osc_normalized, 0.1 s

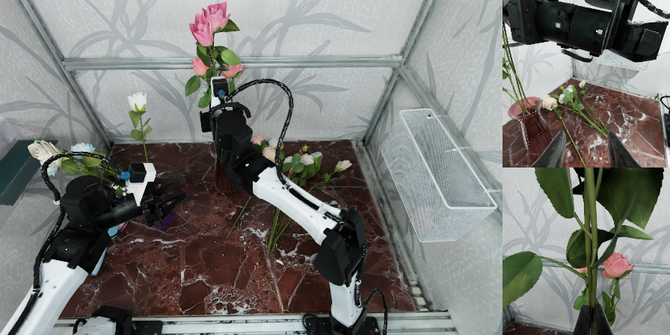R 470 31 459, 97 19 17, 20 -98 -5, 6. L 252 120 352, 47 -88 -10, -88 -47 1, 41. Camera -114 -51 882, 63 -1 -78, -2 -100 0

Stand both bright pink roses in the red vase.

[0.028, -0.011, -0.080, 0.013, 0.036, -0.001, 1.00, 0.000, 0.000, 0.000, 0.000, 0.000, 0.000, 0.10]
